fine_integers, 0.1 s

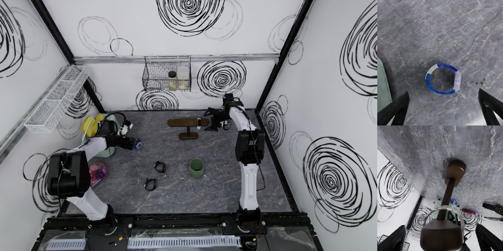R 509 -161 148, 22 71 -67, -95 -1 -31, 91. L 429 289 90, 57 -28 -77, -43 -90 0, 91. Camera -137 -53 882, 65 -1 -76, -2 -100 0
50909,-16114,14753,-17670,15353,4261,9136,42894,28915,8986,27533,-6254,9834,9127

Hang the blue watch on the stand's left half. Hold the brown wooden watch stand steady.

50908,-16113,14752,-17670,15353,4262,9164,43218,28729,8049,27317,-6776,9705,9150
